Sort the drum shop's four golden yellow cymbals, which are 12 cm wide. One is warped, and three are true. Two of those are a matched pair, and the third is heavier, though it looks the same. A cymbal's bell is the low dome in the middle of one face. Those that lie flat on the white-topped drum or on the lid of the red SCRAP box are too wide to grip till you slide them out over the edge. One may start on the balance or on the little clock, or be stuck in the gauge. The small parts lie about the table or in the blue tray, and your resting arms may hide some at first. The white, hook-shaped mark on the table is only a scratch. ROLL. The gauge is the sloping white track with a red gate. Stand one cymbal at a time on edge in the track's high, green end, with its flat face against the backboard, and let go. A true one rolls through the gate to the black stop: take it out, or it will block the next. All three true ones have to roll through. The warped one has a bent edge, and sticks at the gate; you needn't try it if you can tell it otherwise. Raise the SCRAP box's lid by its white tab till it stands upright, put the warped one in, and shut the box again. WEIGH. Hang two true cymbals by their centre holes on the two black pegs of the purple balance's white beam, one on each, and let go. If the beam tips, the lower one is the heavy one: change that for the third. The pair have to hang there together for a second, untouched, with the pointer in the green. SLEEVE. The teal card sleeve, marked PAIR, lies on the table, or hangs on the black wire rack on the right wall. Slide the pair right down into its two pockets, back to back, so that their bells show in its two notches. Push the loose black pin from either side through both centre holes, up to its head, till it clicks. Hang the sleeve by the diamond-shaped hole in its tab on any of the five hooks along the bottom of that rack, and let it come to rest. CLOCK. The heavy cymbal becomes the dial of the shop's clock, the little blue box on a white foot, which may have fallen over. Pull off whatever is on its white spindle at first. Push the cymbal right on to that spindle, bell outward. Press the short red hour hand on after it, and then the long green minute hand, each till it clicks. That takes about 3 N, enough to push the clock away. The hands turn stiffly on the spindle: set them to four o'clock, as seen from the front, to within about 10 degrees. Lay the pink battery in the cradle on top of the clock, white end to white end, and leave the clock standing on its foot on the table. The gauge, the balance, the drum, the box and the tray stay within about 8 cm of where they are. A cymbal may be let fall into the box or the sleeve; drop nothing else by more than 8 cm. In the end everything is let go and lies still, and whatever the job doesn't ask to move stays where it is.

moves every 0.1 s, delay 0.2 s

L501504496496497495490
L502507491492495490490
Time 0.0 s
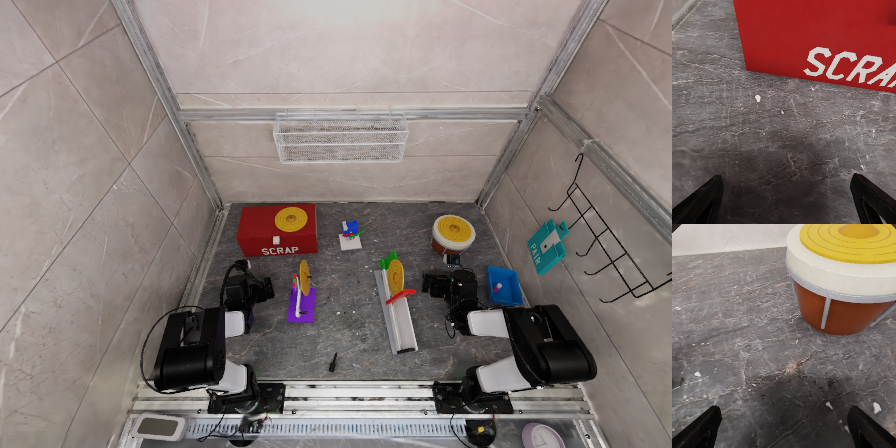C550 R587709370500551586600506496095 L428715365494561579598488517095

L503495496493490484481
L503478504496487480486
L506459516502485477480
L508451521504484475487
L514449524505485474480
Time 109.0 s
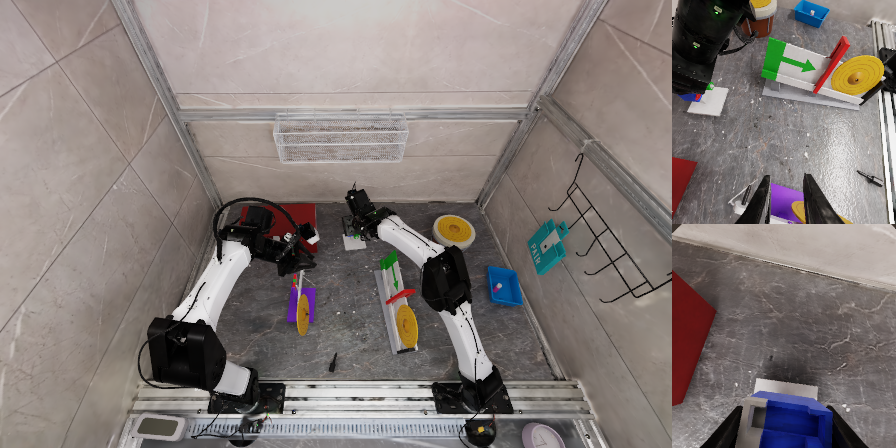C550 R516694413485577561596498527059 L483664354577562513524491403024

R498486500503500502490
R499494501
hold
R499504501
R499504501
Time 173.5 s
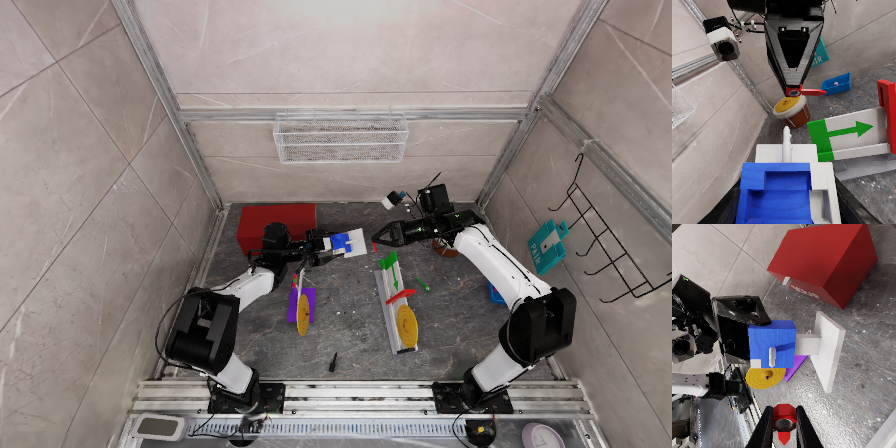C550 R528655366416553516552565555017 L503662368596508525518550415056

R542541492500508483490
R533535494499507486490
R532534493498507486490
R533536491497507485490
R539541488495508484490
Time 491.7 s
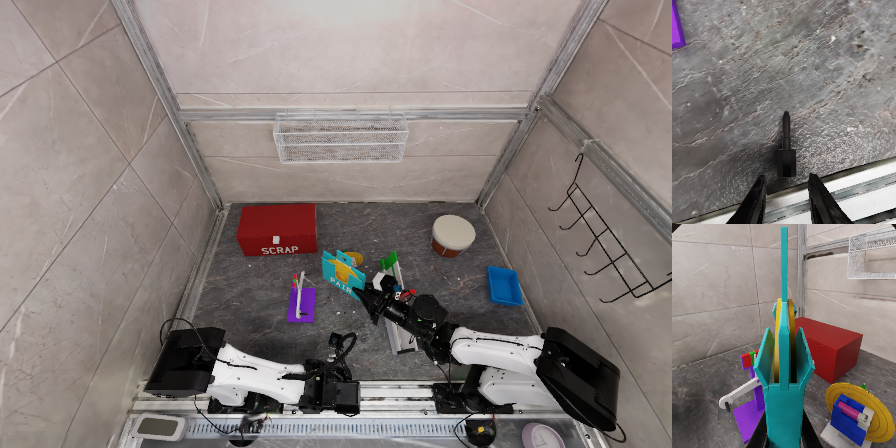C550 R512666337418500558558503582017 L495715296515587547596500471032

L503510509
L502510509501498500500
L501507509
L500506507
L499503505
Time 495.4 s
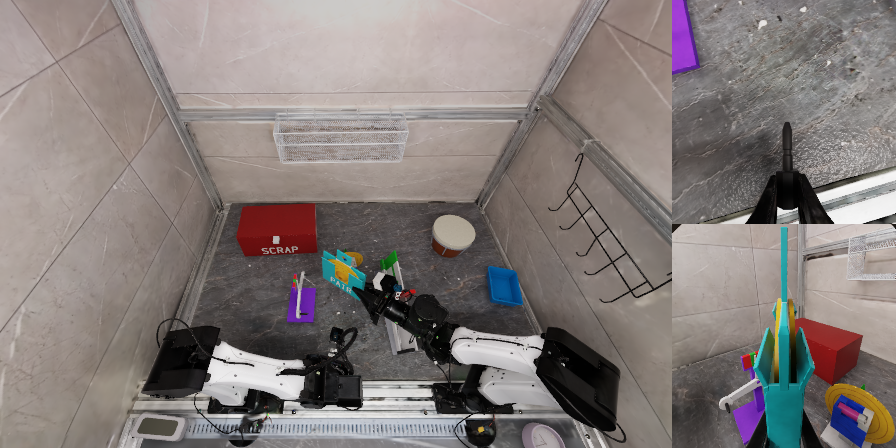C550 R512666337418500558558503582017 L496711299514586550596500473015

L500498498498502498490
L501496497496504497490
L497489497493506491490
L493484498491508487490
L489480499489509483490
L492477499489510481490
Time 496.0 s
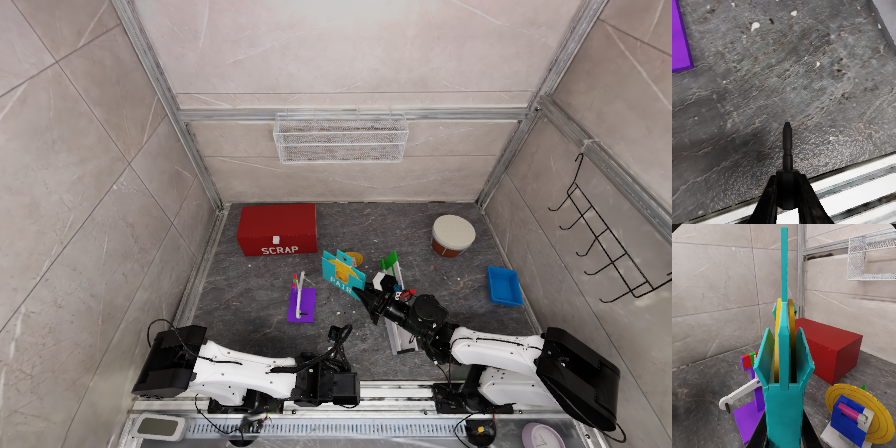C550 R512666337418500558558503582017 L496707298522586546595491471015

L495478497489512481490
L497479495489514481490
L499478494489515481490
L501477493489516480490
L503475493490516478490
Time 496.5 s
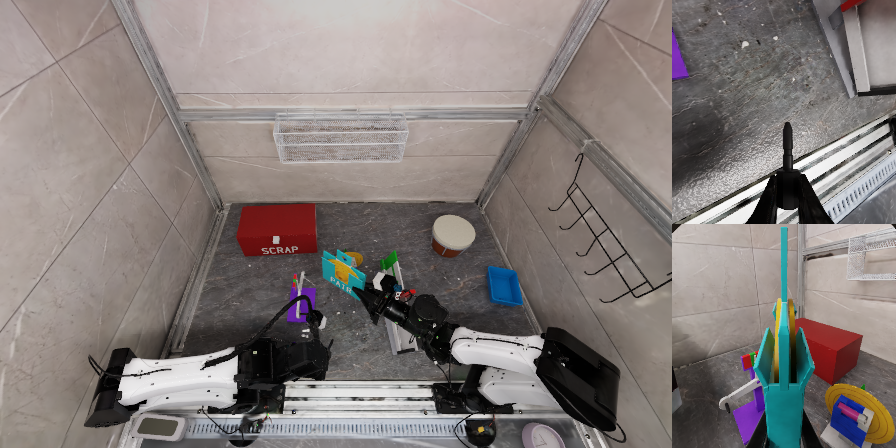C550 R512666337418500558558503582017 L492694301550580533586459469015

L504472494490516477490
L504469497491516475490
L505465500492515473490
L507457505494515470490
L508451508496514468490
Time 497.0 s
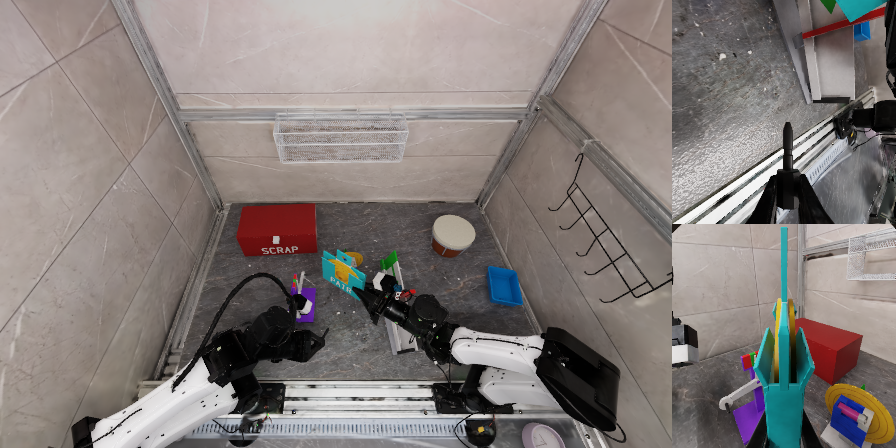C550 R512666337418500558558503582017 L488682306573564522568431476015

L509446518498512466490
L509444526499510466490
L512452530501509471490
L513459528504508478490
L513467524505507484490
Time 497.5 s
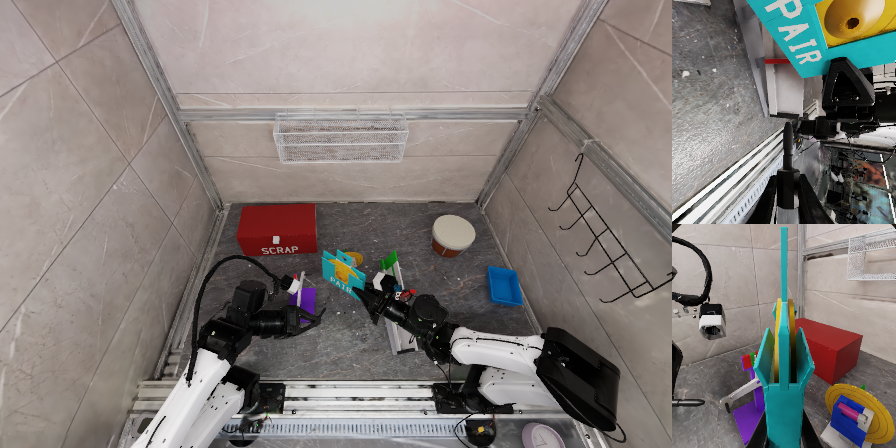C550 R512666337418500558558503582017 L488670317590540517542410487015

L509472518506505488490
L509477517506504491490
L510481514507504493490
L511484513506505494490
L509486509506504495490
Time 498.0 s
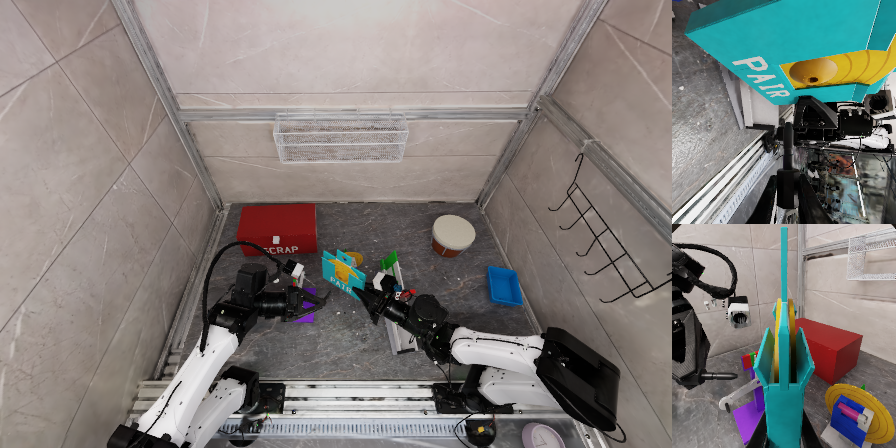C550 R512666337418500558558503582017 L491666325594531514532406489015

L509486507506505495490
L509486507506504496490
L510488508506504496490
L509488507506504496490
L508490507505504496490
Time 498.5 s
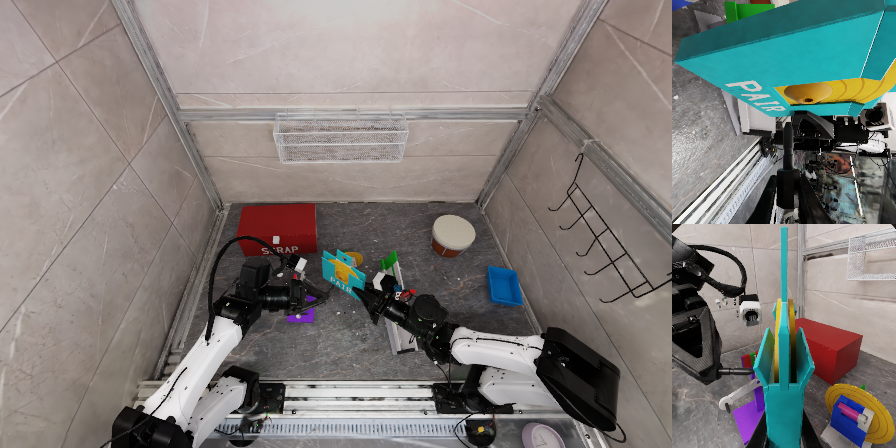C550 R512666337418500558558503582017 L493665327595530512531406489015

L509491507505504497490
L508491506505504497490
L506490504505503497490
L504490504506502497490
L504490503506502497490
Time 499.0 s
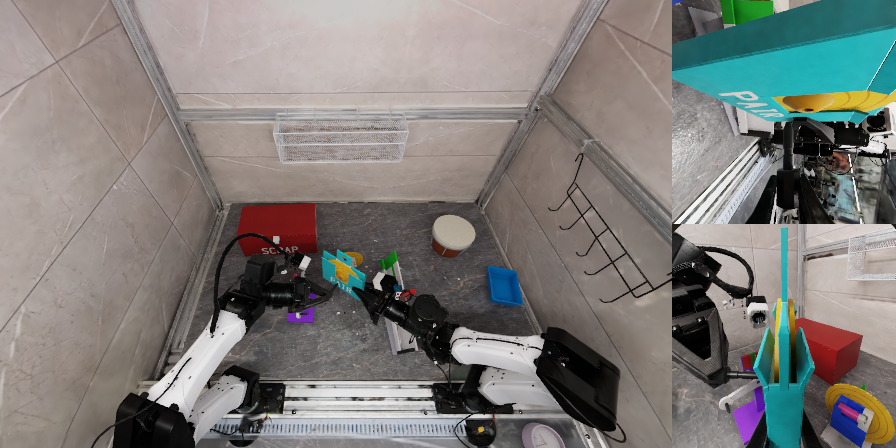C550 R512666337418500558558503582017 L495665329595530510531405490015

L504490503506502497490
L504490503506502497490
L503491503505502497490
L502493502504502498490
L502496500502502498490
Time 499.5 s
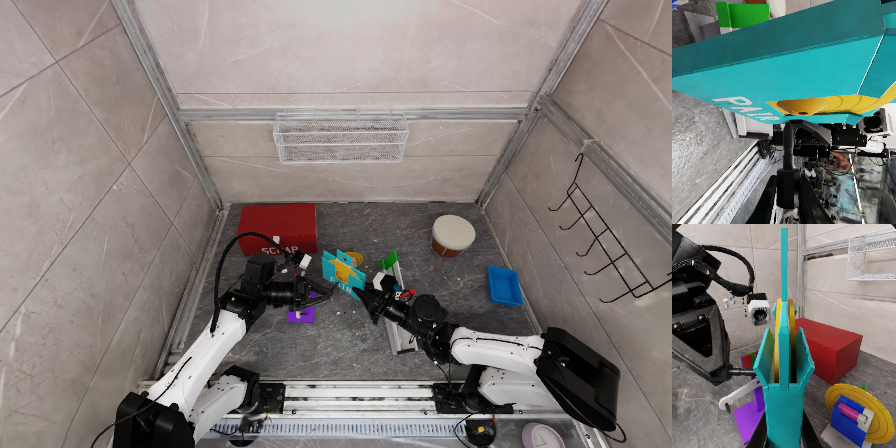C550 R512666337418500558558503582017 L495664329595529511530405487015

L501498498
L501500498
L500501498
L500502499
L500502499
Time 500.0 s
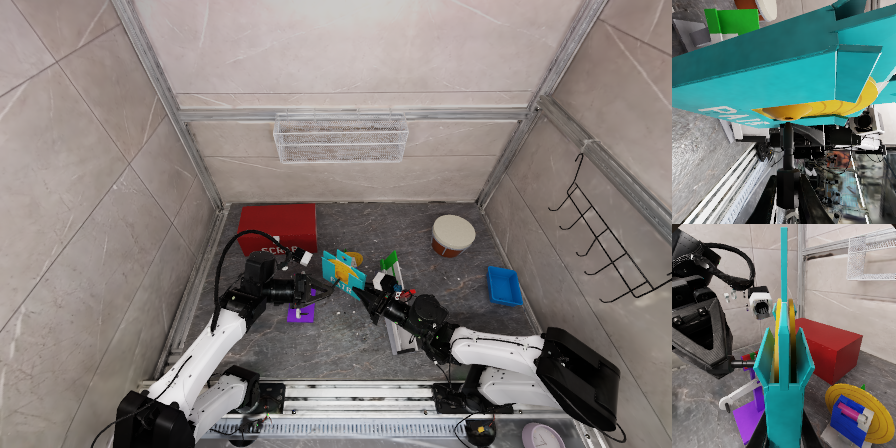C550 R512666337418500558558503582017 L496662330596526511528405483015

L500503499
L499502499
L499502499
L499502499
L499502499
L500502499
L500502499
L499502499
L499502500
L500502500
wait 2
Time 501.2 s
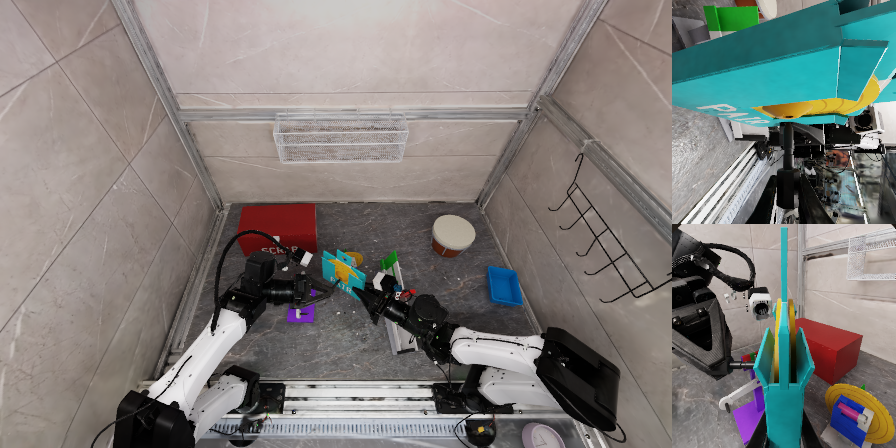C550 R512666337418500558558503582017 L496663330596526510528405484015

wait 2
R500500500
R499499499
hold
R499499498
R498499497
R497499497500499500490
R497499496
R497499496
R496499495500499500490
R497499496
R498499497
R498499498
R498499498
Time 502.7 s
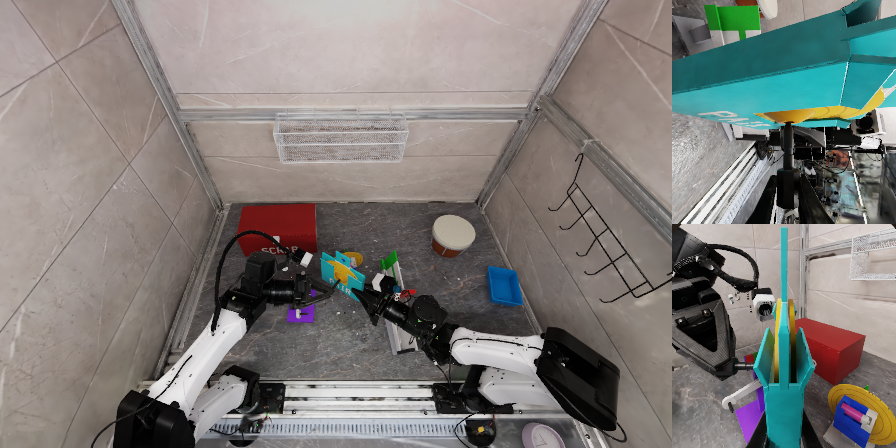C550 R511666336418500557557503582017 L496663330596526510528405484015

R498499498
R498499498
R499499498500500500490
R498499498
R498499497500499500490
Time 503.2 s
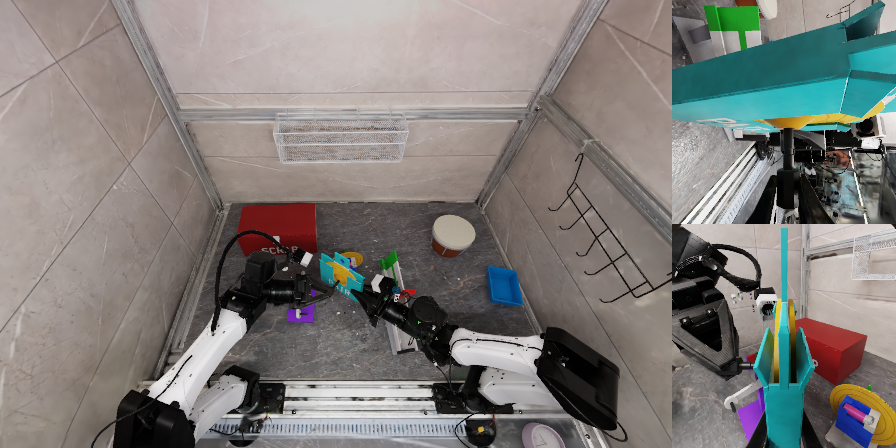C550 R511666335418500557557503582017 L496663330596526510528405484015

R497499496
R497499495500498501490
R497499497
R498499498
R499499499
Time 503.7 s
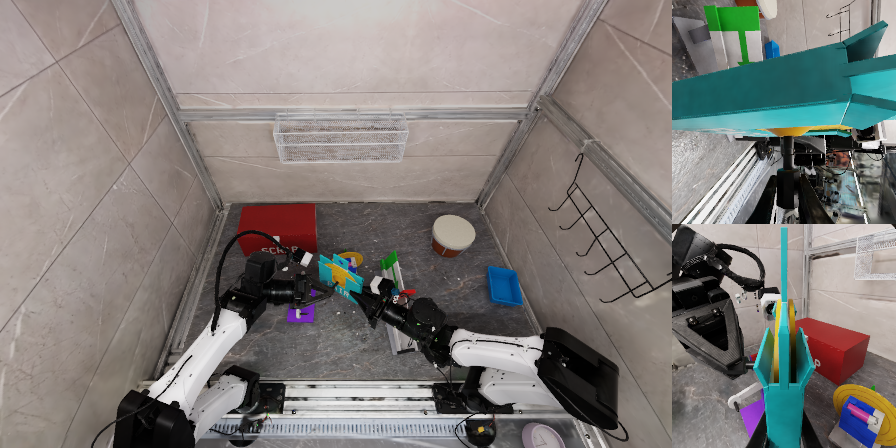C550 R510666334417500556556503583017 L496663330596526510528405484015

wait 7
L500499502
L501498504501499500490
L503498506
L504497509501498499490
L506498510
L506498511
L507498511
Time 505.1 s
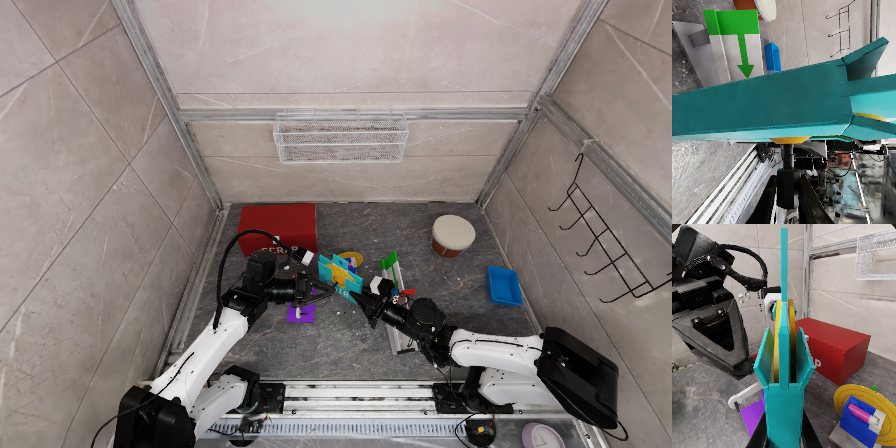C550 R510666334417500556556504583017 L497663331596526511527405482015

R499499498 L507499511
R499498498 L507498511
R499498498 L507498511
R499497498 L507497512498498500490
R499497498 L507497512498498500490
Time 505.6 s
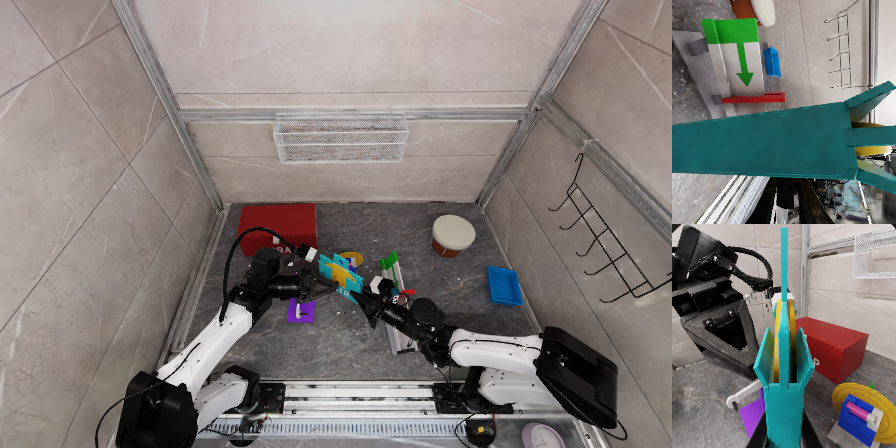C550 R510666334418500557557504582017 L499664334596525511527405482015

R498497497 L507497512498498500490
R497497496 L508497512
R496496494501496500490 L507497510
R494496492501495500490 L506497508
R493496491501494500490 L504497506
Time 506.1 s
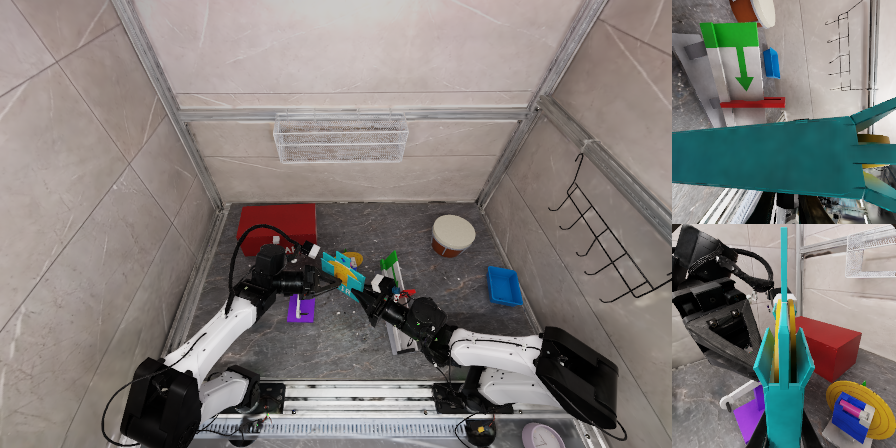C550 R512667336420501560560504580017 L501664337596525510526405483015

R493495490501494501490 L504497505499499501490
R493495490501494501490 L502497503
R493495490501494501490 L500498500
R492495490501494501490 L498498498
R492495490501494501490 L496498496
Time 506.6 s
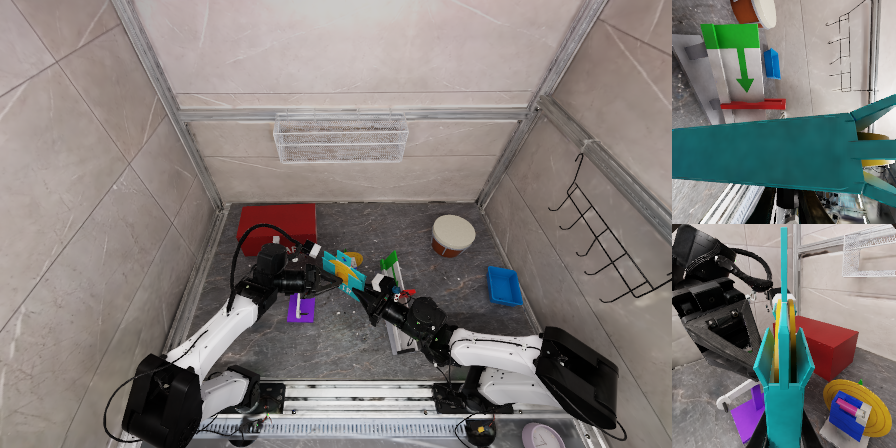C550 R512667336420501561561504580017 L501664338596525511526405484015

R493495490501494501490 L494498495499498501490
R494495491501494501490 L495498496
R495496493501495500490 L495498497
R496497495500497500490 L496498497
R496498495 L496499498
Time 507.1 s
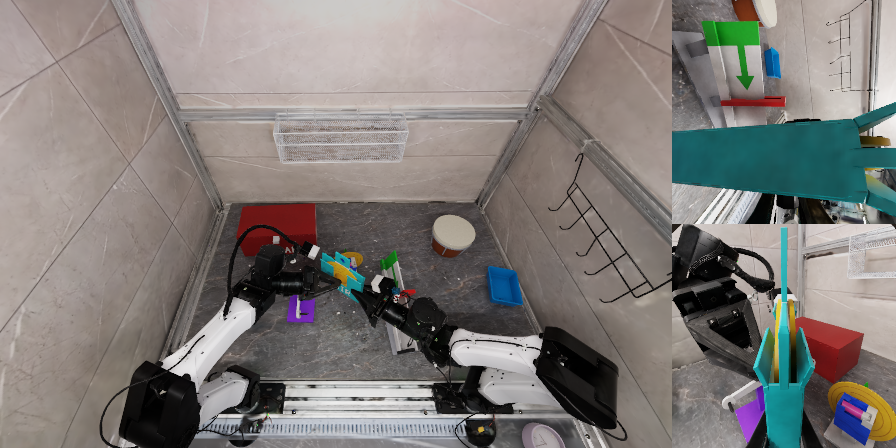C550 R511666335419500558558504581017 L500663336596526511527405484015

R497498496 L497500499
R497499498 L498501500
R498500498 L498501501
R498500499 L498501501
R498500498 L498501501
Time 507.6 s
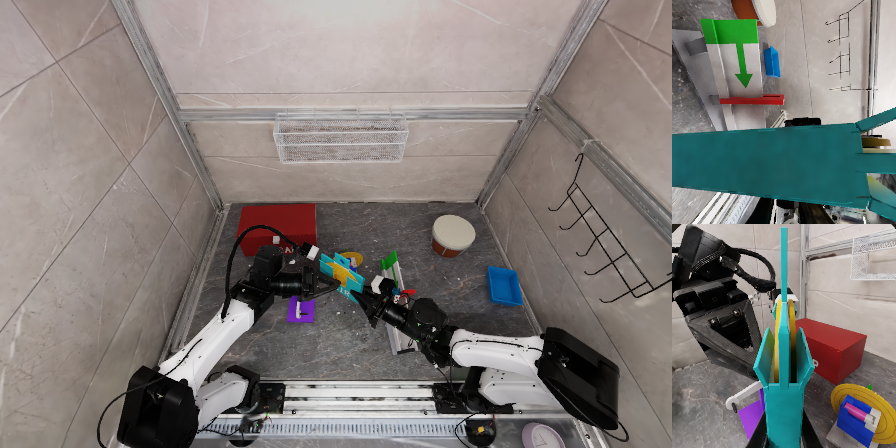C550 R511666334418500557557504582017 L500663335596526511527405484015

R497500498 L498501501
R498500498 L498501501
R498500499 L498501501500499500531
R498500499 L498501501500498500531
L498501501500498500524
R503498507501503500490 L498501503
R504497508501504501490 L499501503
R504497507501504501490 L499501502500499501500
R503497507501504501490 L495503497499500501500
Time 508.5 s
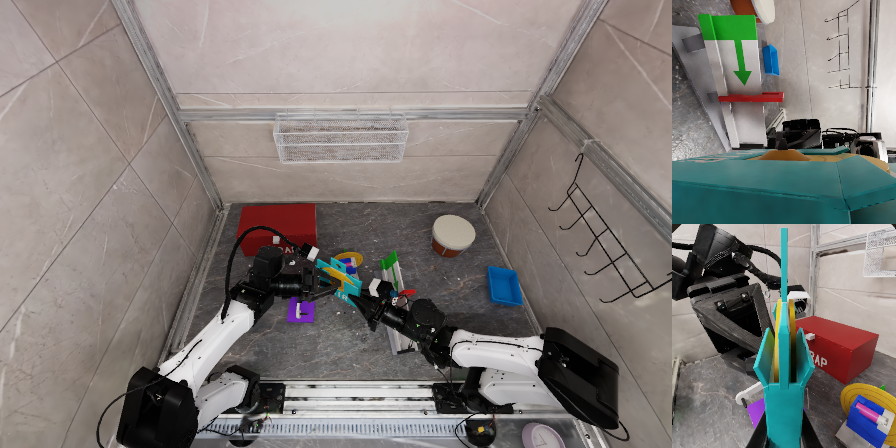C550 R509666332415501553553504585017 L500663334596525510526405484045

R503497507501504501490 L492504492498501502500
R505497509501504500490 L486505485497501502500
R507498512501505499490 L481506478496502502500
R517492520502508500490 L480505477496502501500
R527491529502512499490 L483500478498503499500
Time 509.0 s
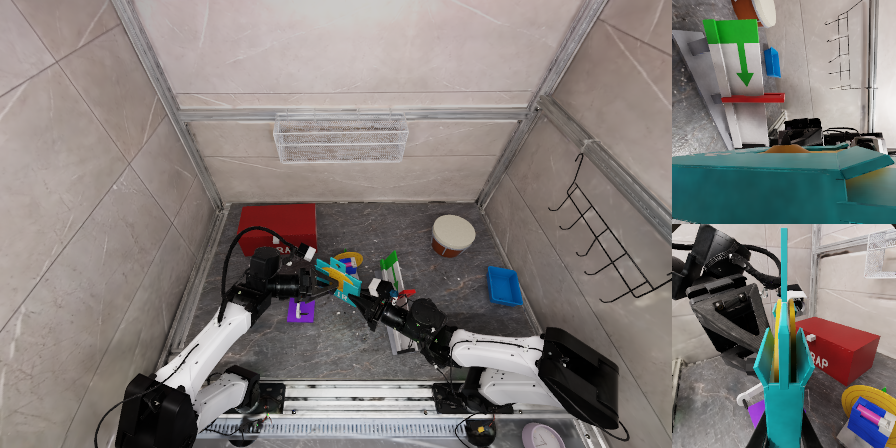C550 R509665332415500552552504585017 L497663334596526512528405484045

R529493529501513499490 L488499481498503498500
R532494530500515499490 L493500484497504498500
R533503529498515498490 L497498487498504498500
R538510531496516496490 L498495490499504498500
R533515528495514496490 L499494491500504497500
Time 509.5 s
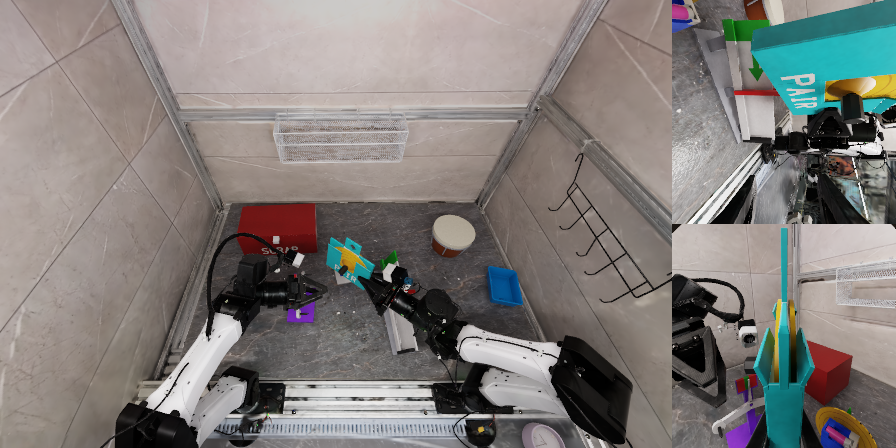C550 R517654341421489561561502579017 L491664330595528515530406485045

R534519525493515496490 L499493492500504497500
R536523523491515496490 L500493491500504497500
R542524525490516496490 L501493491500504497500
R537526521490515496490 L501493491500504497500
R538533519488515496490 L501493492500504497500
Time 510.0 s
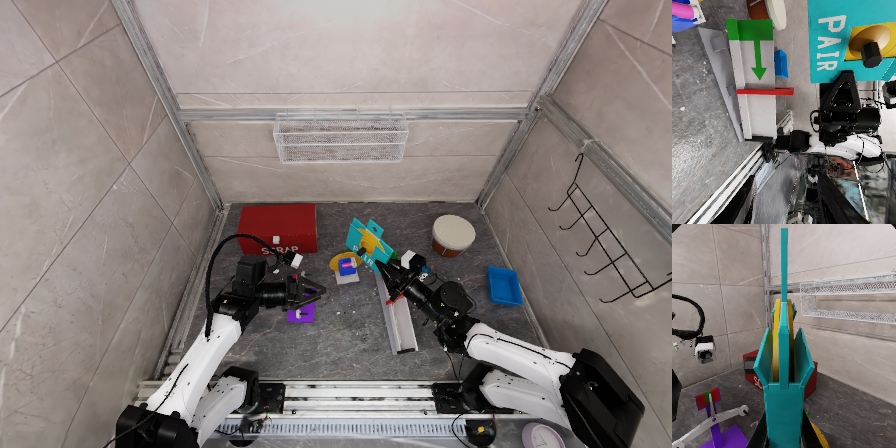C550 R529650349431485571571502570017 L490664330595528516531406486045

R540540519486515496490 L501495493499504497500
R546543520485517497490 L501496495499503498500
R539543518485515497490 L501497498
R538544514484514497490 L501497500
R541545513484515498490 L500497501
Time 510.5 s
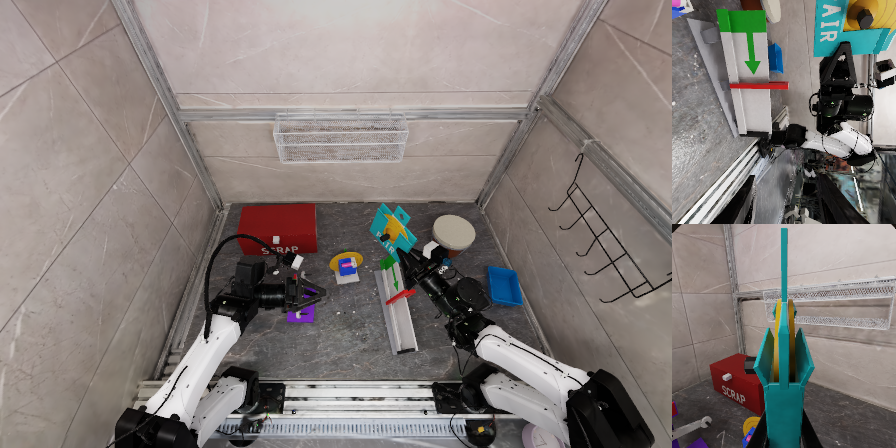C550 R544648356444483581582504557017 L490663328596526512528405486045

R550546514484517498490 L500498502
R540545512484515498490 L500498502
R539546510484514499490 L500499502
R541547508484514500490
R549548508483516500490
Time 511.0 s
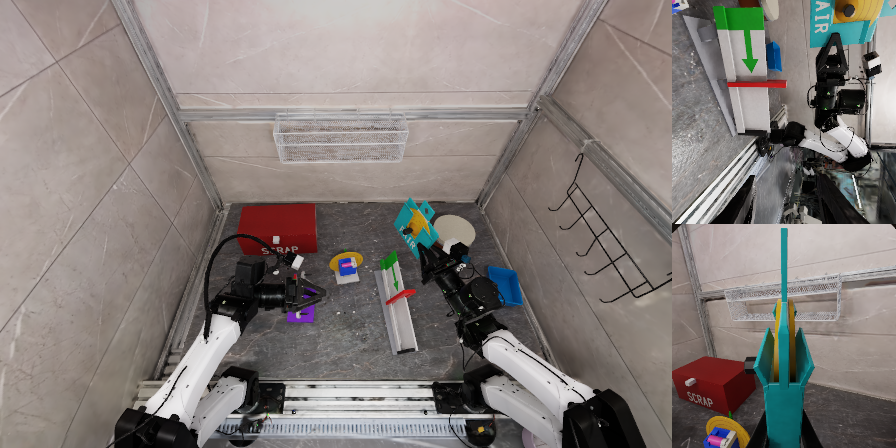C550 R558650360458485589590508544017 L490663328596526512527405485045

R541545507484515500490
R539545505484514501490
R540547504483514501490
R549549504483516502490
R541547503484514502490
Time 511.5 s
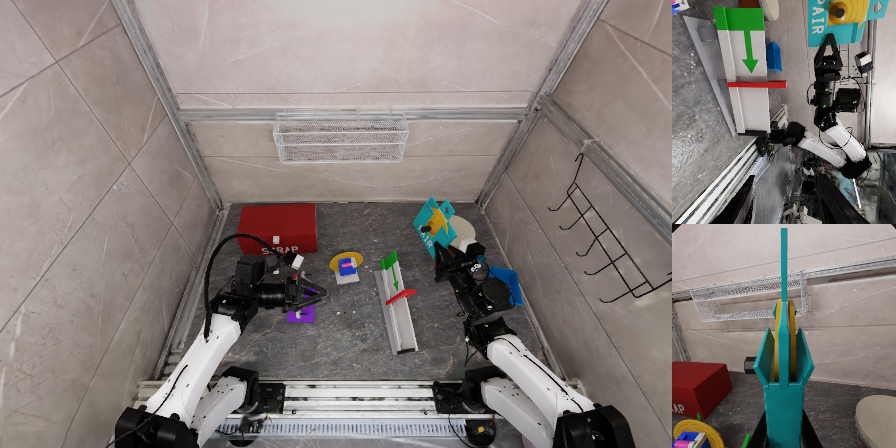C550 R572652362471488595595511531017 L490663328596526512527405485045

R539547500484514503490
R540547498483514503490
R547547497483516504490
R541545497484514504490
R540547495483514505490
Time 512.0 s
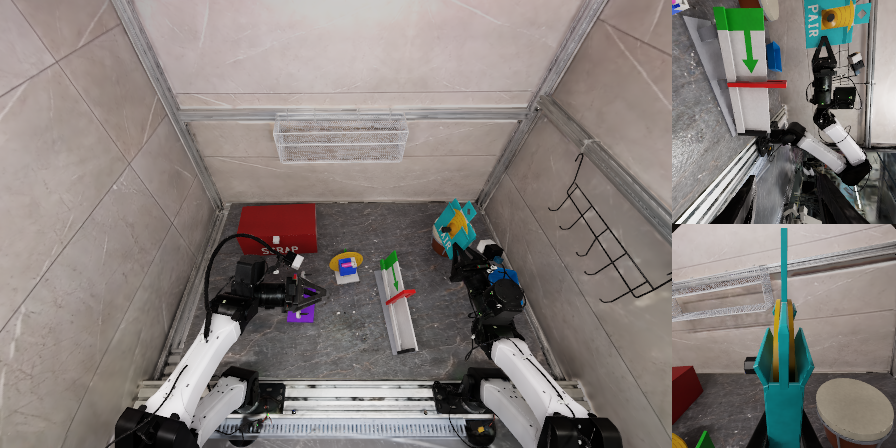C550 R589655363489492599598514512017 L490663328596526512527405485045

R540549493483514506490
R546550491483516507490
R539548491484514507490
R538549488483514508490
R538550484482514509490
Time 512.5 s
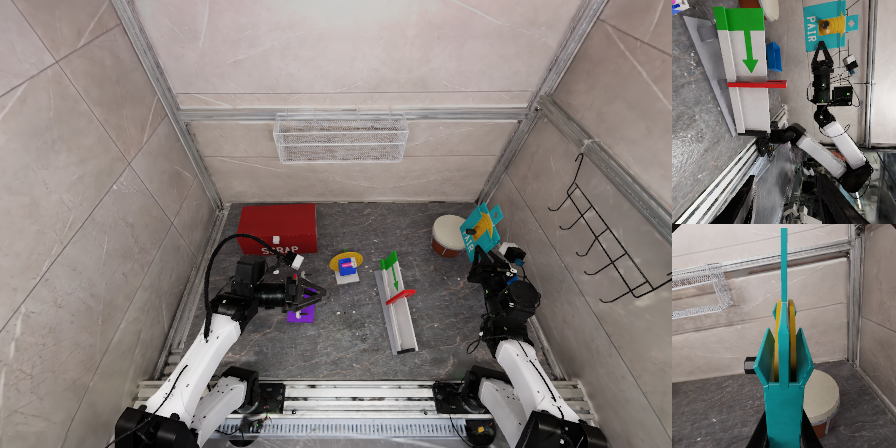C550 R605658362506497600598517494017 L490663328596526512527405485045

R543551480482516510490
R535549483483514510490
R532545479485514511490
R531542474486514512490
R536537467487516512490
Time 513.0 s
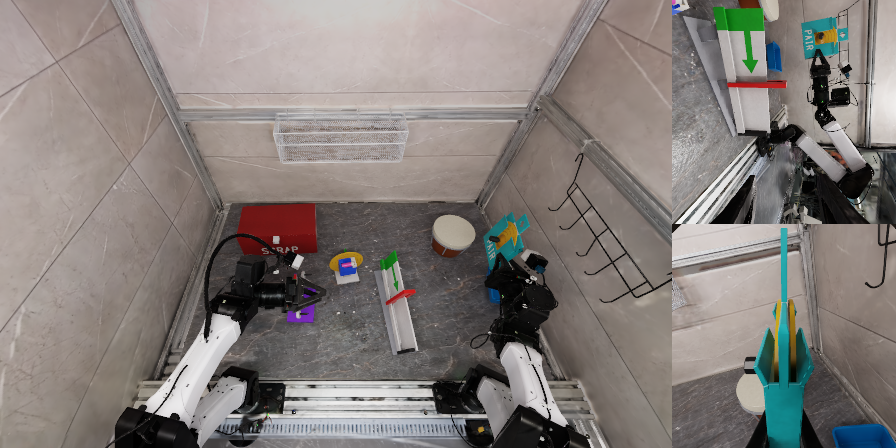C550 R618663357521504598596521479017 L490663328596526512527405485045

R535528467490517510490
R529524471492515509490
R517524481493510508490
R510524490493505507490
R506525496493502507490
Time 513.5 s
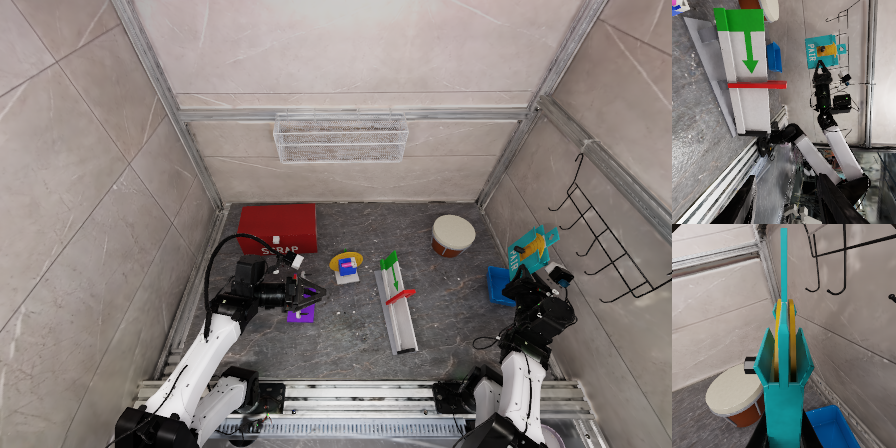C550 R630660346537504593590523463017 L490663328596526512527405485045

R510526498493501507490
R516524497493502507490
R521522497494503506490
R522517497495503504490
R517515498496502503490
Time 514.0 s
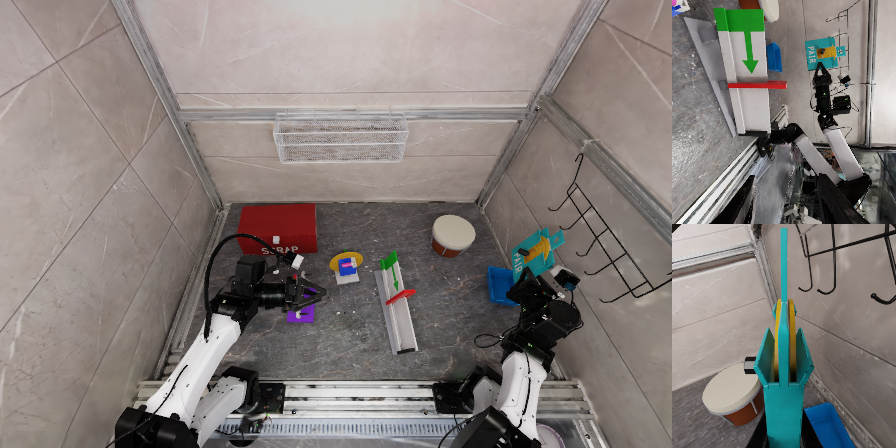C550 R633663346536507593590525463017 L490663328596526512527405485045

R514511497497503502490
R512511497497503502490
R513514497496504503490
R515516496495505504490
R513517496495504504490
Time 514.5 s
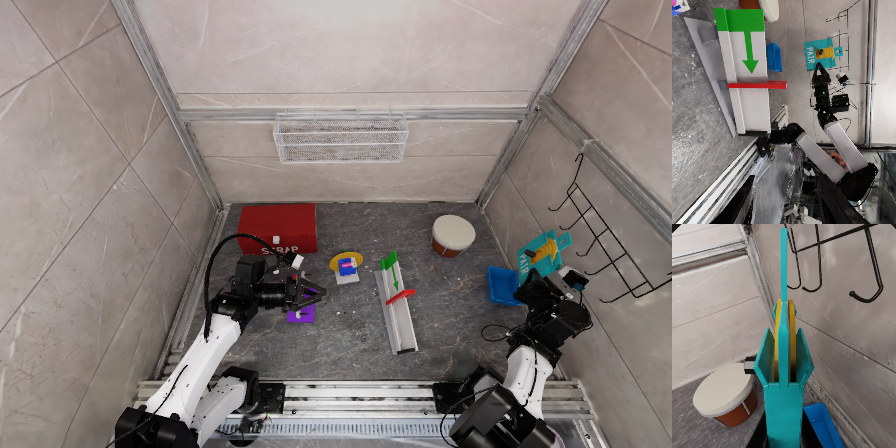C550 R637663346536507593590525463017 L490663328596526512527405485045

R513517495495505504490
R512518495494505504490
R510518496494505504490
R509518496495504504490
R508519496495504505490
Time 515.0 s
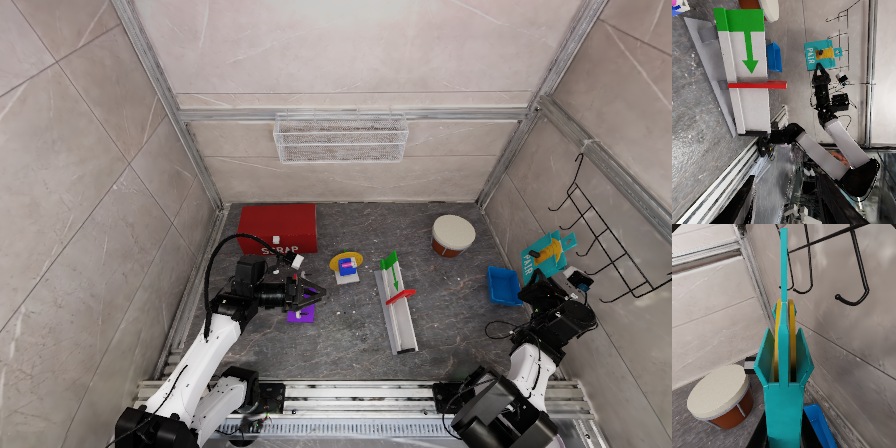C550 R639663345537508593589525462017 L490663328596526512527405485045

R508520496495504505490
R507519496495504504490
R507518496495505504490
R506517496495504504490
R504516496495504504490
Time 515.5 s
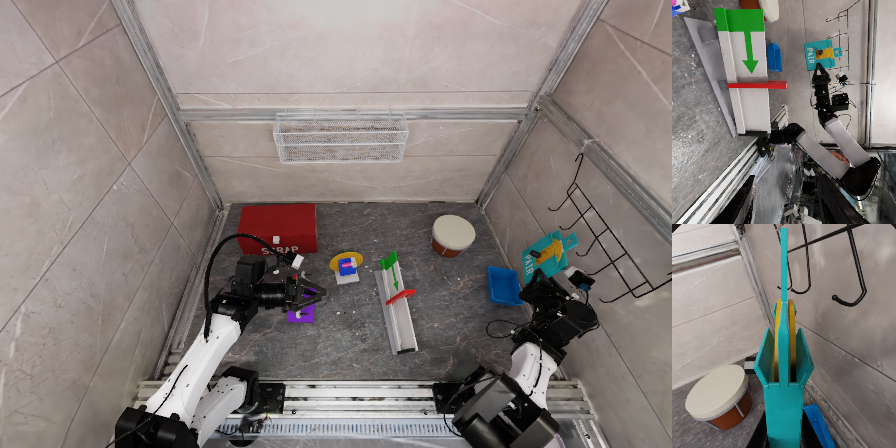C550 R640664345537508593589526462017 L490663328596526512527405485045

R503515496496503504490
R502512497497502503490
R501509498498501502490
R500507499
R499505500
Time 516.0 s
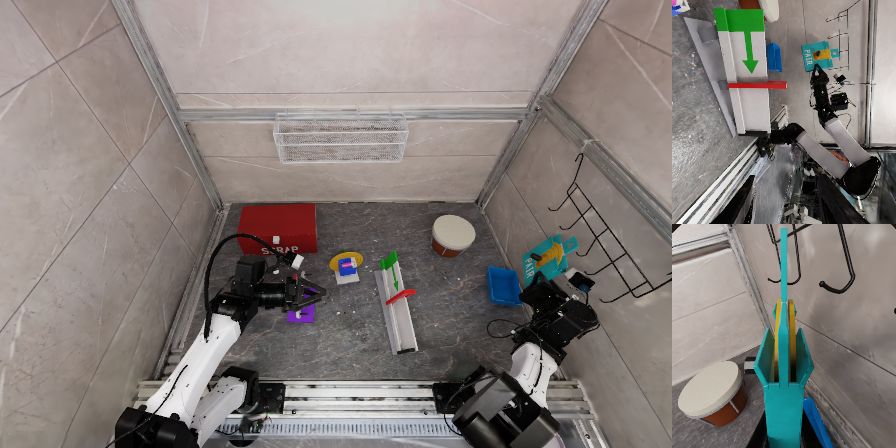C550 R641666345539512591587527459017 L490663328596526512527405485045

R499504500
R499502500
hold
hold
hold
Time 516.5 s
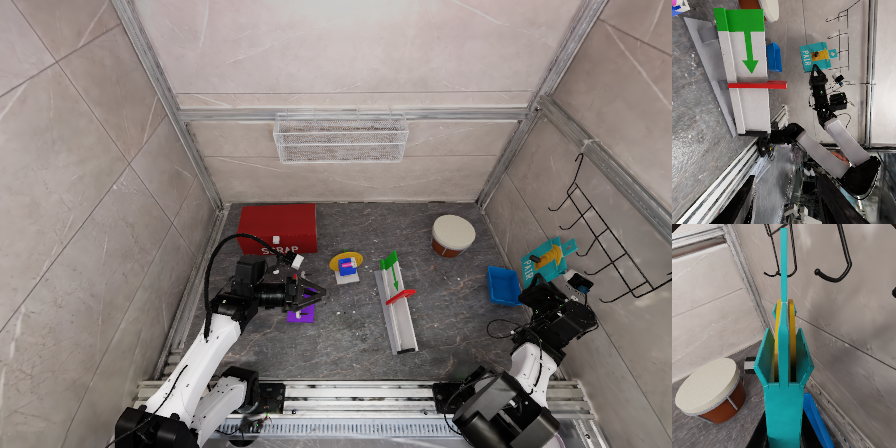C550 R641668344540514591587527458017 L490663328596526512527405485045

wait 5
R501499500501501500490
R503499498501502501490
R505500497501503502490
R506501496501504503490
R508502496501505504490
R508502496502505505490
R507503496502505505490
R507502496502505505490
R506501496502505504490
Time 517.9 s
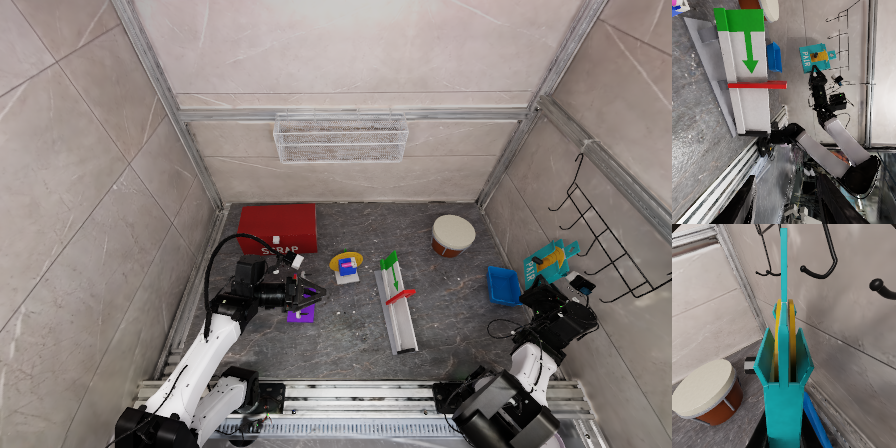C550 R643669343543515589584530455017 L490663328596526512527405485045

R506499496502505504490
R506500497502505503490
R504500497501504503490
R503499498501503502490
R502499499501502502490
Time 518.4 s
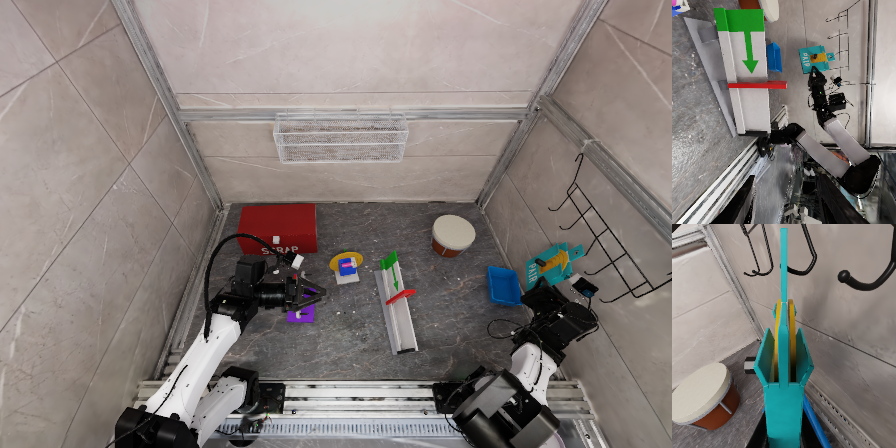C550 R645670342546516587581532451017 L490663328596526512527405485045

R501499499
hold
hold
hold
hold
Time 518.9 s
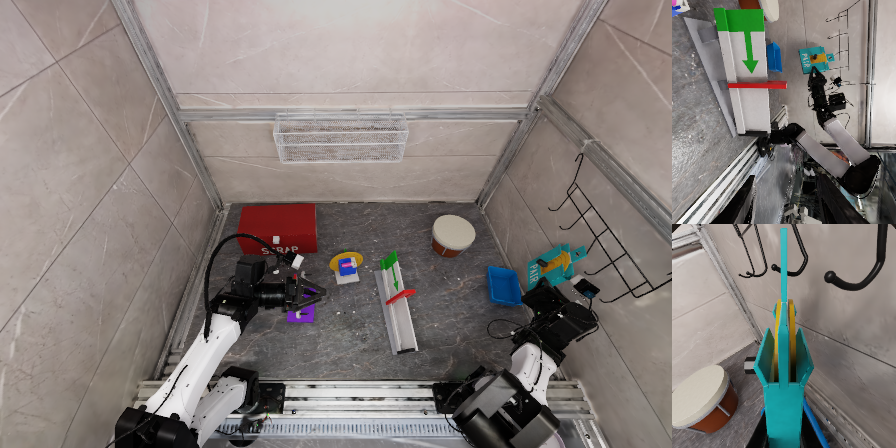C550 R645670342547516587580534450017 L490663328596526512527405485045

hold
hold
hold
hold
R501497501
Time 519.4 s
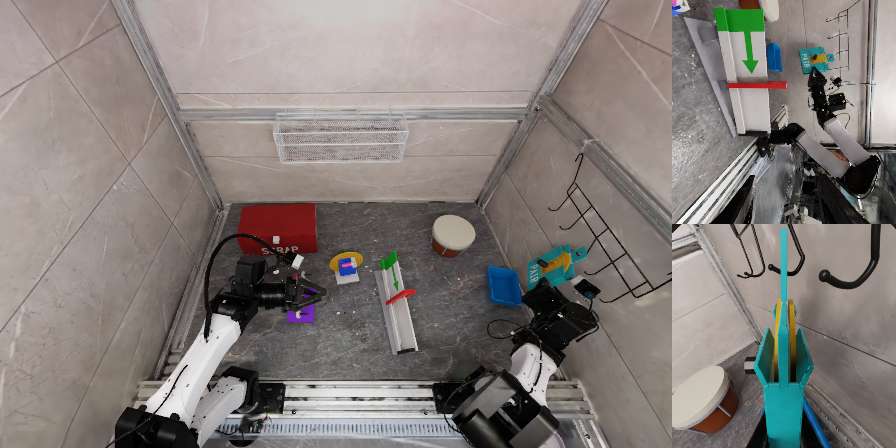C550 R645670342548516586579534450017 L490663328596526512527405485045

R501496501501500498490
R502498502
R503499502
R503502503
R503504503
R502506502
R502507502501500499490
R501505501
R501503501
